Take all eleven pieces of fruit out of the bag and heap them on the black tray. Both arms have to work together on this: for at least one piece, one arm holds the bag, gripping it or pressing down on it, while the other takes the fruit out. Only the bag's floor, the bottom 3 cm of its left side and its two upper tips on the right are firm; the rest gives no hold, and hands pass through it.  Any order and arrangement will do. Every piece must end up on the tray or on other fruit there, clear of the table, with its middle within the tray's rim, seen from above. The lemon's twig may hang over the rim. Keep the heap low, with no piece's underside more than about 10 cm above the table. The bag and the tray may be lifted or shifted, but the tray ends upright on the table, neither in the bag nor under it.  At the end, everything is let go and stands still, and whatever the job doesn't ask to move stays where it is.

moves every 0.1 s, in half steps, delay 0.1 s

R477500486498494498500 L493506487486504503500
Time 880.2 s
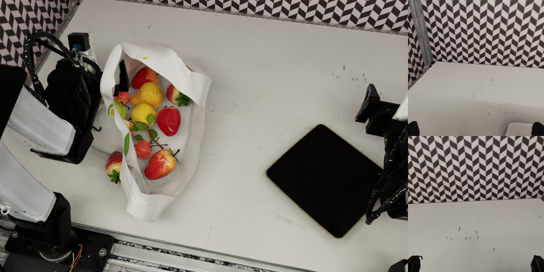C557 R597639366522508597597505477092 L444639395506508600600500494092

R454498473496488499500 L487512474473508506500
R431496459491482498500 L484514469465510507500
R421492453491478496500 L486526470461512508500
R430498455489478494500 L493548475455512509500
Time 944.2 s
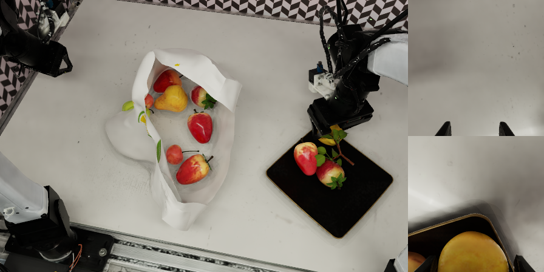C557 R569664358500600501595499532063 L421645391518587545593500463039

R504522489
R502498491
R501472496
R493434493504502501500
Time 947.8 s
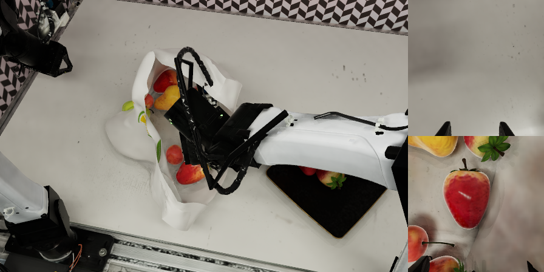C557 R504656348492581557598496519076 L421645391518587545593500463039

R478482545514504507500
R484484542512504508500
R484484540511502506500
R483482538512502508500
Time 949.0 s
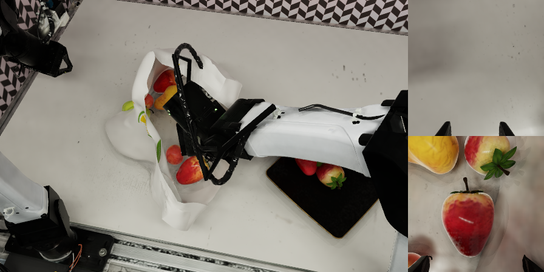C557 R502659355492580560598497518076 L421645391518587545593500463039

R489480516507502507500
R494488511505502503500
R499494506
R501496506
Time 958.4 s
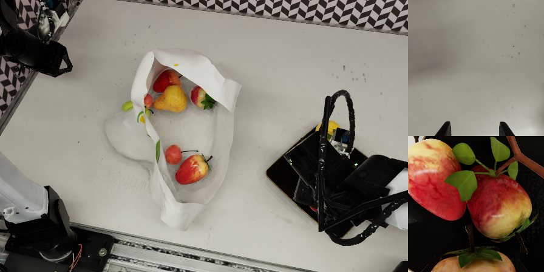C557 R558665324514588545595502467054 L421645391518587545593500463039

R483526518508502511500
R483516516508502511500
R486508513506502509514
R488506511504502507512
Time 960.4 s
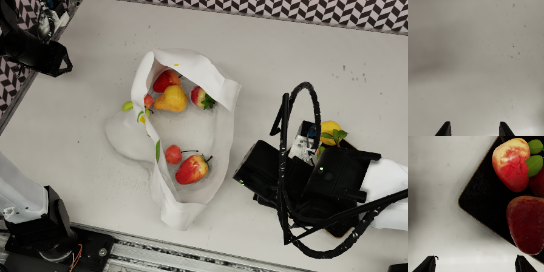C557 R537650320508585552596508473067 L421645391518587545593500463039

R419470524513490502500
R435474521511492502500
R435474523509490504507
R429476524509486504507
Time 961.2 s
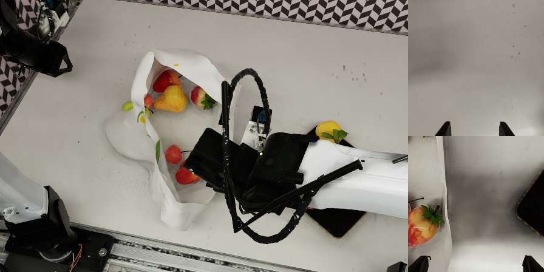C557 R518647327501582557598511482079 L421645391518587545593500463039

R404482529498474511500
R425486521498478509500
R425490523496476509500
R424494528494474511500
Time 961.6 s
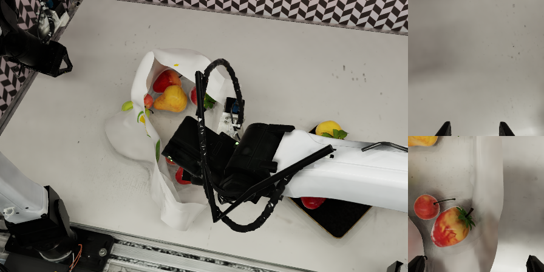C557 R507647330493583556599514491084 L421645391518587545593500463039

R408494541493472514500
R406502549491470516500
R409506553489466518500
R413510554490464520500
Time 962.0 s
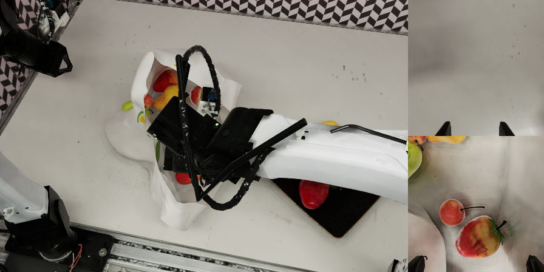C557 R496648337484585551598519500084 L421645391518587545593500463039

R418512557492464520500
R423510554494466520500
R430508549496468519500
R441504540497472517500
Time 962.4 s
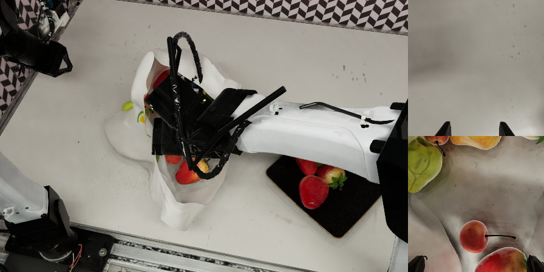C557 R488653346472586543596526510084 L421645391518587545593500463039

R452496526501478514500
R455492521500482512500
R459492520502484510500
R462492524502486510500
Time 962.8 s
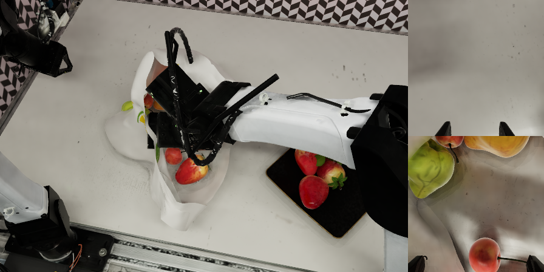C557 R483656350466586539594530516084 L421645391518587545593500463039

R470496522502486508500
R473496520502488508500
R471494518502488508500
R469494518504488509500
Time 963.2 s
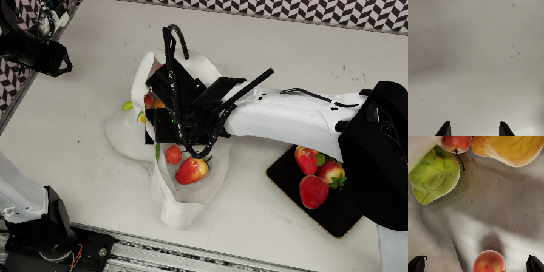C557 R481657353464585537593532519084 L421645391518587545593500463039

R469494518504488509500
R475492515504490507500
R478488513504492507500
R479486508503494505500
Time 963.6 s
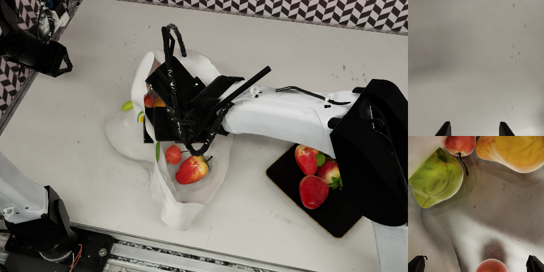C557 R480658354462585536592533521084 L421645391518587545593500463039

R479486508503494505500
R479486508503494505500
R481488506503494505500
R486494503501494504500
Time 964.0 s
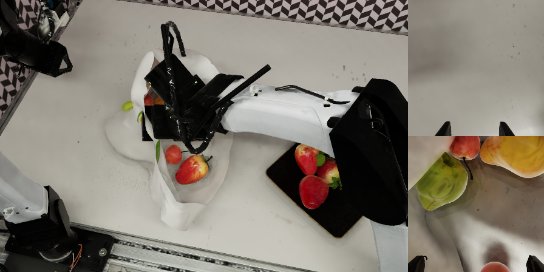C557 R479657355460584537592534522084 L421645391518587545593500463039

R492496502
R494498501
hold
hold
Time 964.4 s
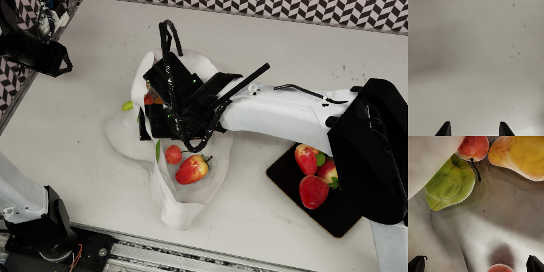C557 R477657355458584536591535524084 L421645391518587545593500463039

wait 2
R480502522502502498500
R460506543
R444512554499502496507
R445520550497502495507
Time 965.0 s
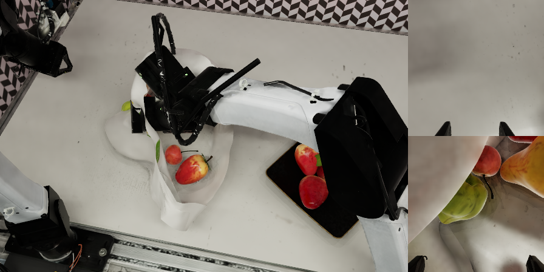C557 R471656360456582537590537525086 L421645391518587545593500463039

R449524543495502493500
R458542533495500493500
R465560527493500493500
R482560512492500491500
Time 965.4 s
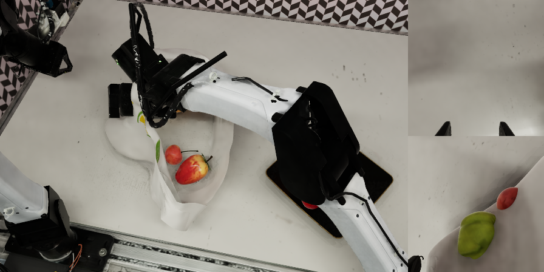C557 R460658370455581539589538525090 L421645391518587545593500463039

R491556506492502491500
R496544503495502493500
R498522502497502496495
R502512500497502496495
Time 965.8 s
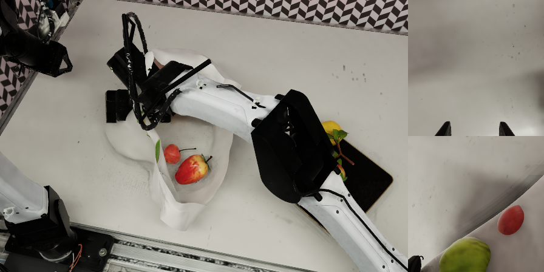C557 R457666372457582537590536525090 L421645391518587545593500463039

R505508497497502496490
R505506497497502496490
R507510495497502496490
R507512495497502496490
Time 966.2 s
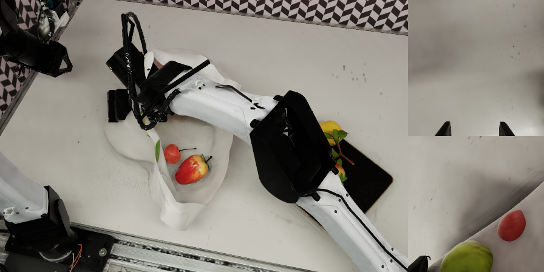C557 R456666373457582537590536525077 L421645391518587545593500463039

R505510495497502496490
R505510495495500497490
R503508495498500498490
R502506498498500498490
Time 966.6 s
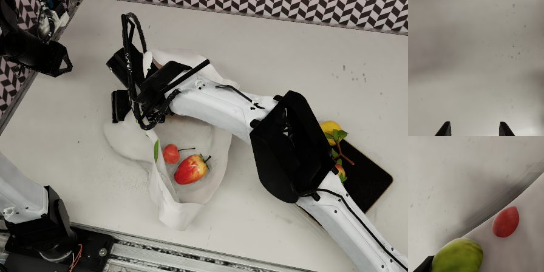C557 R457667372457583536590535525064 L421645391518587545593500463039

R502506498498500498490
R502506498498500498495
R502506498498500498495
R510484490500500498495
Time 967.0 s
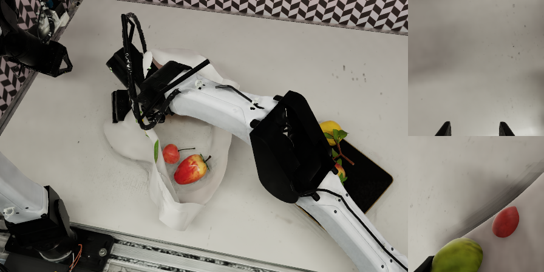C557 R457667372458583536590535524064 L421645391518587545593500463039

R517462482500500498505
R538444458
R558424435497498496500
R567408427497496496500
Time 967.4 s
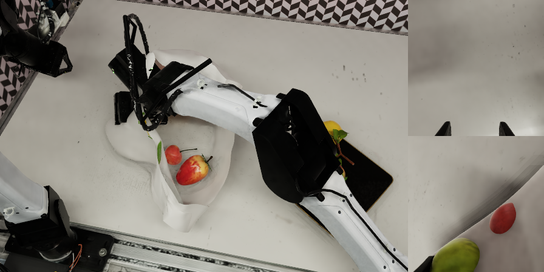C557 R461667369460585534591534523064 L421645391518587545593500463039

R553394438
R542390443507494505500
R524410458507494507500
R525420454507492505500
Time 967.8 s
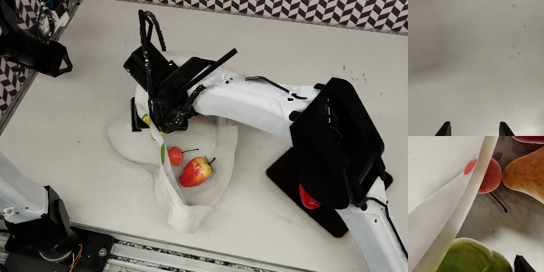C557 R472658360463588531593531522064 L421645391518587545593500463039

R534428446507492503500
R548426433504490499500
R531424449507490503500
R531418453509490504500
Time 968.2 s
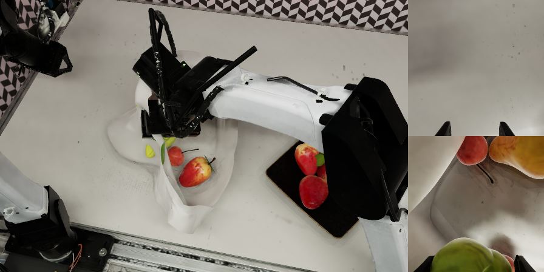C557 R478653353465589529593529523064 L421645391518587545593500463039

R541428449509488502500
R558436435504488497500
R543442451506490499500
R544440453506488501500
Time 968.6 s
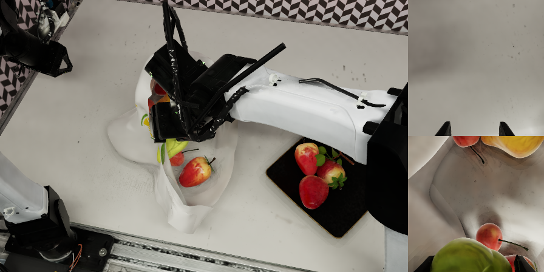C557 R486647346466590528593527525064 L421645391518587545593500463039

R551446449504488499500
R567450438501486496500
R552452453504488499500
R554452456504488499500
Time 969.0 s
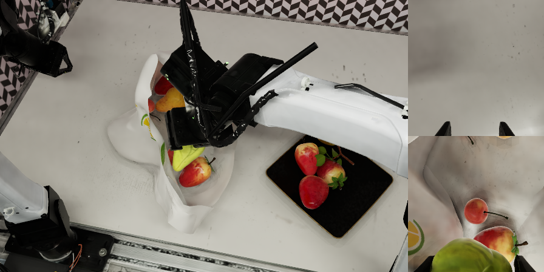C557 R494643340468591526593524528064 L421645391518587545593500463039

R562458455502488498500
R577464446499488494500
R561464457500490498500
R565466460500490498500
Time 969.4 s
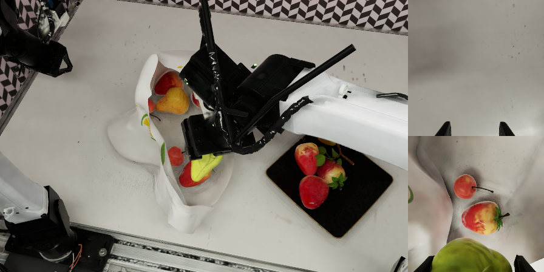C557 R502639333470593523592521532064 L421645391518587545593500463039

R569472460500488498500
R586478450497486495500
R565476458497488496500
R565478460498488498500
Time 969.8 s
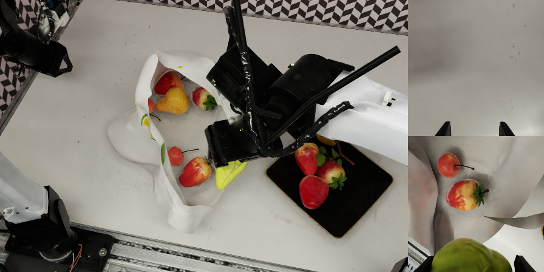C557 R513637328473594520592519534064 L421645391518587545593500463039

R569488458497486496500
R586494452495486495500
R565490460497488496500
R564494463498486498500
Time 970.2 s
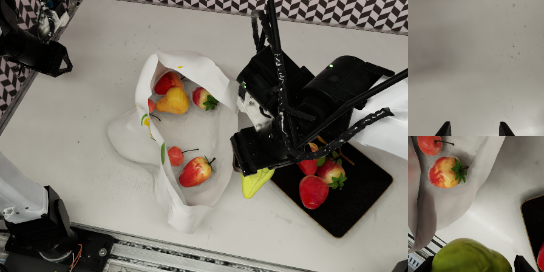C557 R524636324476596516592517536064 L421645391518587545593500463039

R568504462495486497500
R585514458493486495500
R565506467495486497500
R561510467498484498500
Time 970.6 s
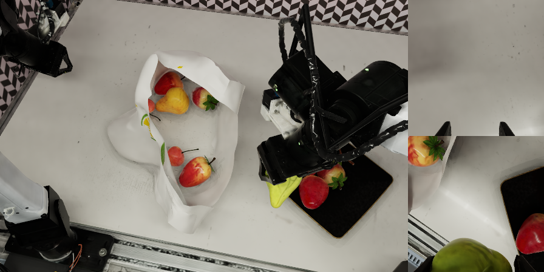C557 R535638320479597512591515537064 L421645391518587545593500463039

R563518467498482498500
R576528464495484497500
R558516472498486498500
R552518473498484500500
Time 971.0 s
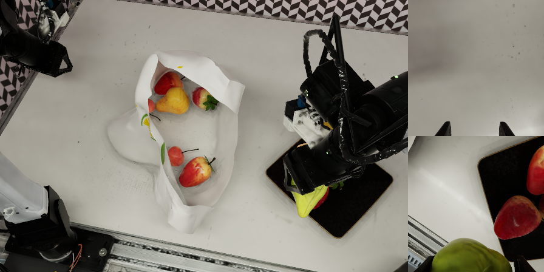C557 R546642318482598508591513539064 L421645391518587545593500463039

R550522476498482500500
R556526474498484500500
R547520478500484500500
R527510480502484502500
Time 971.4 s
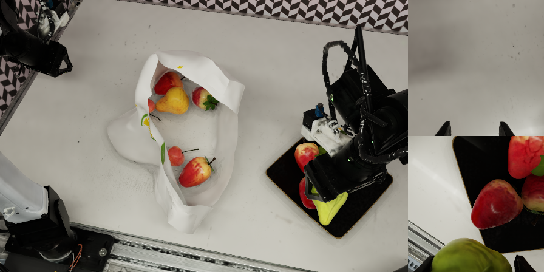C557 R555646316484599505590512542064 L421645391518587545593500463039

R521510482503486504500
R521510482503488504500
R521510482501492504500
R515506485503490504500
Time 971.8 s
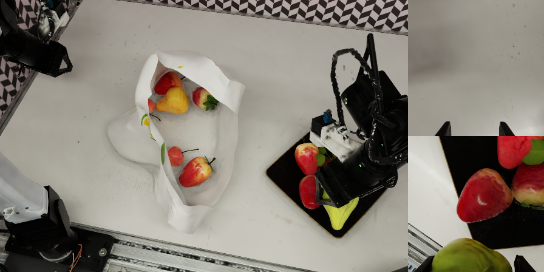C557 R560648315485599503589512544064 L421645391518587545593500463039

R511504485503492504500
R511506484503492504500
R511506485503492504500
R511506485503492504500
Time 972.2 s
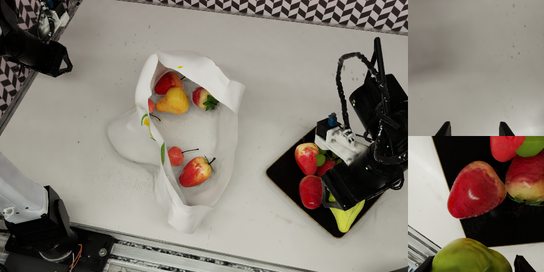C557 R562650314486599502588512546064 L421645391518587545593500463039

R506502489503494505500
R502500487503494505500
R498498488505494505500
R496498489505494505500
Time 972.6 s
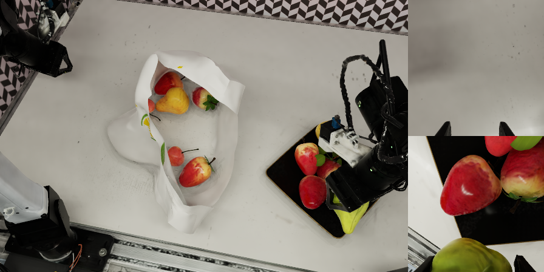C557 R564651314486599501588512546064 L421645391518587545593500463039

R496496489505496505500
R494496491503496505500
R495498493
R497500495
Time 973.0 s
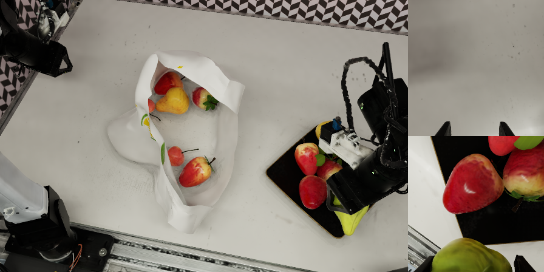C557 R564650313485599503587512548064 L421645391518587545593500463039

R499502496
hold
hold
hold
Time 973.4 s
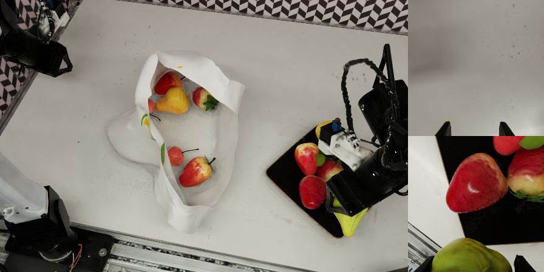C557 R563651313484599503586513549064 L421645391518587545593500463039

hold
R501504506507496495500
R502510512514492489500
R504514518522488485500
R505516524525486481500
R505530524519490484500
R506544519514494489500
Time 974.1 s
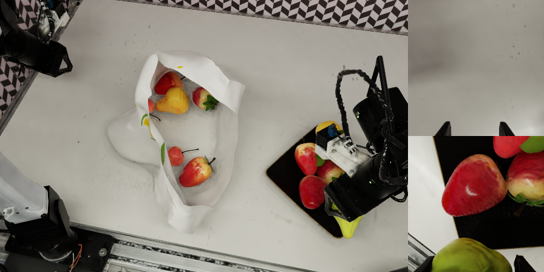C557 R563653313488599509584506554064 L421645391518587545593500463039

R506558517511498492500
R504562518509500494500
R500552522509500496500
R499544525509500496500
